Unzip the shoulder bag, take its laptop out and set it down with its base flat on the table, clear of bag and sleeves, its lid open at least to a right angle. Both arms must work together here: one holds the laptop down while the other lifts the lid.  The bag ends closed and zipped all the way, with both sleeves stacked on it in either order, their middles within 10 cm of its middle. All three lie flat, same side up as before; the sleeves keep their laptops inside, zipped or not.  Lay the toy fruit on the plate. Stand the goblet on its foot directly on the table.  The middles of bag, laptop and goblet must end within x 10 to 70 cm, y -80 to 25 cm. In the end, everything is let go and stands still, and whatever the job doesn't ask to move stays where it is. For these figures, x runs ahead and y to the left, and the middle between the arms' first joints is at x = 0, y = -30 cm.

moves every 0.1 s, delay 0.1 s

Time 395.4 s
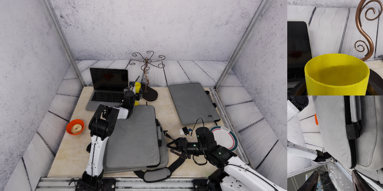C548 R534684319413546519544589490053 L486688433516512598599496485079

L500507500
L500507500
L500506500
L500506500
L500506500
L500506500
L500506500
L500506500
L500506500
L500506500
L500505500
L500504500
L500504500
L500504500
L500504500
L500504500
L500504500
L500503500
L500503500
L500503500
L500503500
L500503500
L501498502
L501493505
L503492514
L504491521
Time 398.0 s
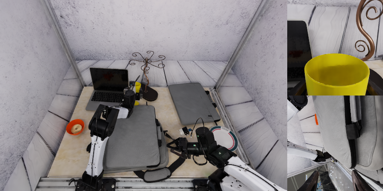C548 R534684319413546519544589490053 L486688434515514598599496485079

L504492527503501499500
L503491528505501498500
L503490522505501498500
L503491518505501498500
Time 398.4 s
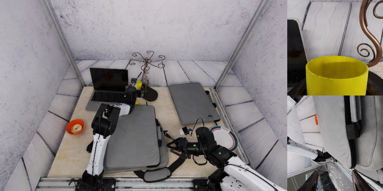C548 R534684319413546519544589490053 L488689442514517598599497486079

L502491516506501498500
L502490513506501498500
L501492509506501498500
L500494506506501498500
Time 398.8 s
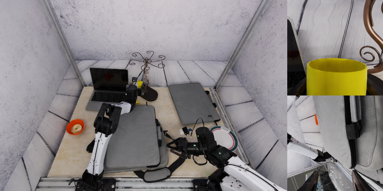C548 R534684319413546519544589490053 L489690444514517598599497486079

L499495505506501498500
L499498504506502498500
L500501504505502498500
L499503503505502498500
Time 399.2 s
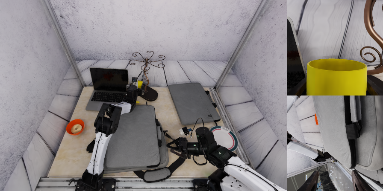C548 R534684319413546519544589490053 L489690445514516598599496486079

L499502503504501498500
L500502502504501499500
L500502502503501499500
L499502502503501499500
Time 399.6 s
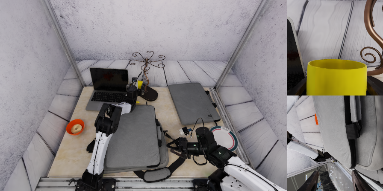C548 R534684319413546519544589490053 L489690445514514598599496486079

L499502502503501499500
L499502502502501499500
L500502501
L500502501
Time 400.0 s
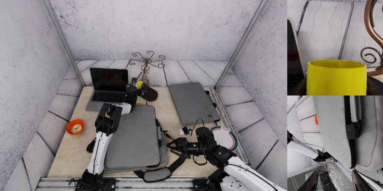C548 R534684319413546519544589490053 L489690446514512598599495486079

hold
hold
hold
L500501500500500500509
